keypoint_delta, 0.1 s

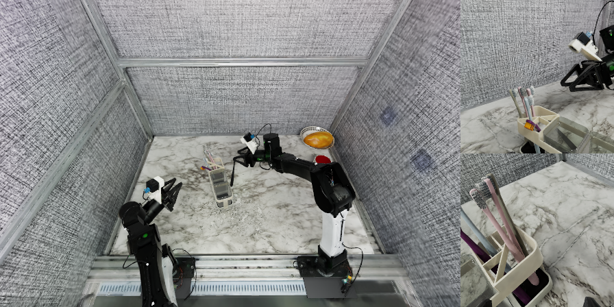R 31 692 571, -90 33 29, 38 24 89, 59. L -211 605 365, 56 -4 83, 83 2 -56, 29. Camera 853, -1 76 65, 100 1 0

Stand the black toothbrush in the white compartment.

R499492484514538536550540526 L500500500503500498496500503
